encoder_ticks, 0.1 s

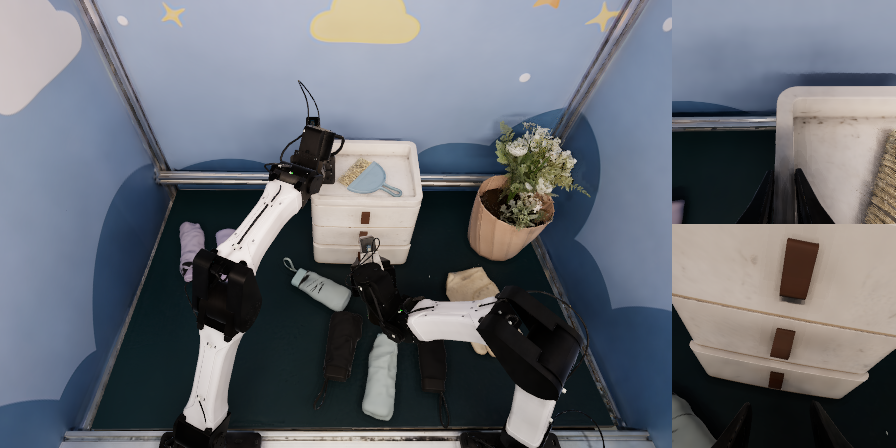R joints 48 107 54 26 40 11, 394 -27 128, 93 8 -36, 13 -98 12, 44. L joints -23 128 129 -36 -19 -13, 586 106 272, 84 -1 -54, -1 -100 0, 15. Camera -116 64 885, 64 -1 -77, 0 -100 1
2595,3270,2658,2341,2503,2175,44,1782,3501,3516,1639,1833,1898,15

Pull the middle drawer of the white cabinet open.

2604,3304,2666,2438,2558,2208,44,1785,3503,3518,1624,1821,1890,0
